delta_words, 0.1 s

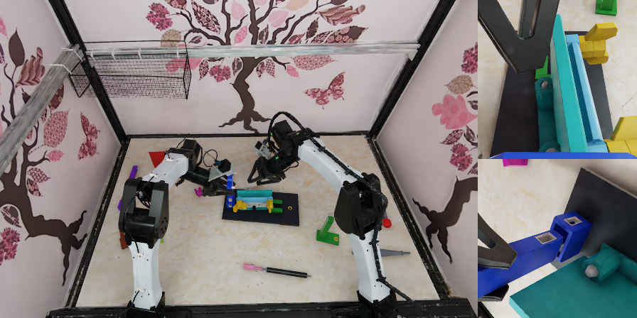R 54 752 526, -66 74 -12, 70 66 25, 41. L -31 773 510, 87 49 -8, -9 -1 -100, 30. Camera 894, 0 77 64, 100 0 0

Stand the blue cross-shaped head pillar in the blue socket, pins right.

R right 0 close 1 L left 2 away 3 tipaway 1 close 30
